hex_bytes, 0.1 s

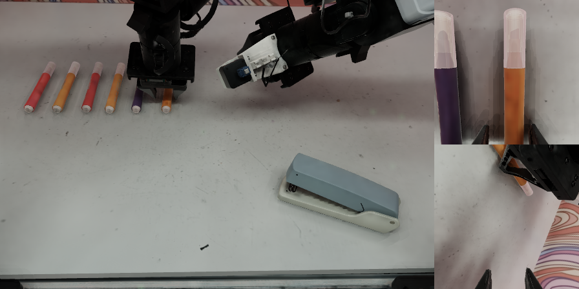R 61 325 506, -54 64 55, -43 -77 47, 31. L -79 396 512, -5 95 31, 100 4 2, 32. Camera 411, 2 71 70, 100 -3 0

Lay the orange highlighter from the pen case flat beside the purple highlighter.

800800800800800800A407F87F57108137F1805A4A
